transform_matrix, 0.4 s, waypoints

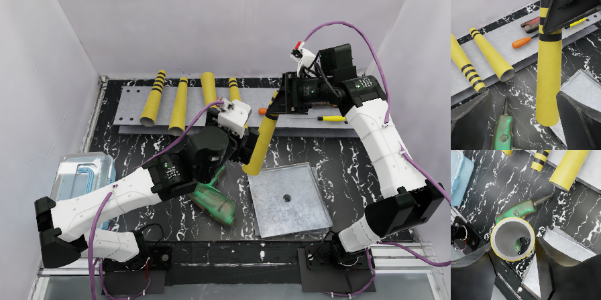R 330 -99 320, 42 71 -57, 50 -71 -51, 36. L 241 3 335, 84 -49 -22, -51 -86 -6, 72. Camera -174 33 940, 51 1 -86, 0 -100 -1
right matrix: 0.759 0.497 0.420 0.330 0.071 -0.705 0.705 -0.099 0.647 -0.506 -0.571 0.320; gripper: 0.036
left matrix: 0.166 -0.511 0.843 0.241 -0.162 -0.858 -0.488 0.003 0.973 -0.056 -0.225 0.335; gripper: 0.072

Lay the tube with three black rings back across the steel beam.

right matrix: 0.855 0.405 0.326 0.352 0.012 -0.642 0.767 -0.083 0.519 -0.652 -0.553 0.334; gripper: 0.000
left matrix: 0.156 -0.502 0.850 0.255 -0.130 -0.864 -0.487 -0.004 0.979 -0.035 -0.200 0.318; gripper: 0.073
